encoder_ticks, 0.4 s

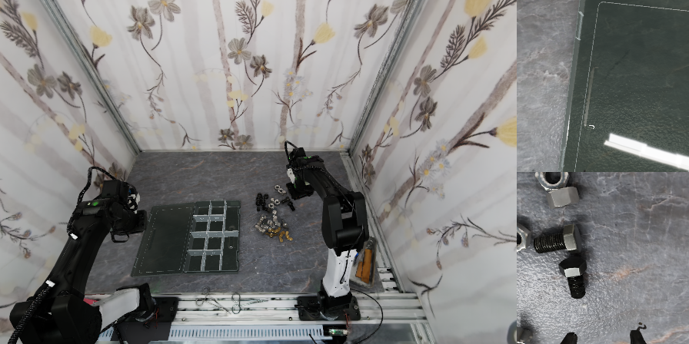R joints 10 110 89 -60 5 -9, 392 -243 98, 16 -5 -99, 31 -95 10, 30. L joints 9 66 58 -66 0 -3, 229 342 157, 28 6 -96, 18 -98 -1, 20. Camera -130 -74 887, 64 0 -77, -1 -100 0
2166,3295,3059,1363,2100,1951,30,2153,2796,2711,1296,2051,2014,20

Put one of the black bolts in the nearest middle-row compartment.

2164,3354,3124,1271,2063,1910,30,2206,2800,2717,1322,2074,2078,20
